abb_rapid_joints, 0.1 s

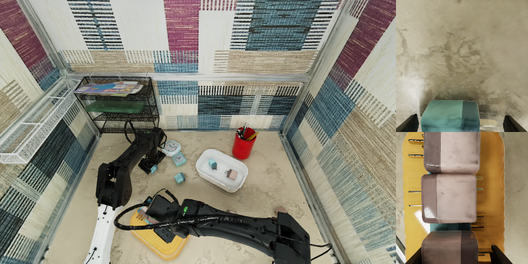R joints 69 102 82 -46 6 11, 175 84 119, 24 34 -91, 83 -56 1, 60. L joints -15 144 129 -73 -8 -71, 484 198 19, 6 12 -99, 83 -56 -1, 85. Camera -44 -18 840, 69 -2 -73, -2 -100 1
T_ROB_R: MoveAbsJ [68.7,102.1,82.2,-45.7,6.0,10.9], vmax, fine, tool0;
T_ROB_R: g_MoveTo 60.3;
T_ROB_L: MoveAbsJ [-14.7,143.8,129.5,-73.0,-7.9,-70.9], vmax, fine, tool0;
T_ROB_L: g_MoveTo 84.6;

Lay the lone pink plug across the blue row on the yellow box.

T_ROB_R: g_MoveTo 74.5;
T_ROB_L: g_MoveTo 44.7;
